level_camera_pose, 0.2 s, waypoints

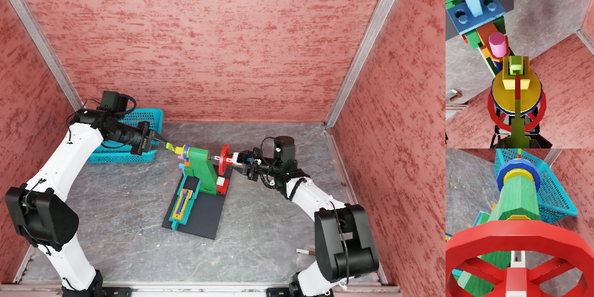R 35 671 492, -90 25 36, 20 -50 84, 28. L -178 616 512, 76 62 19, 20 -51 84, 16. Camera 882, 1 78 63, 100 -1 0
R509668373410525536520450584028 L455654378576562519520449584016

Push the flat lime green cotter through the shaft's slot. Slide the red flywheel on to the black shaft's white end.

R509668373410525536520450584022 L456656379577562518520450584010
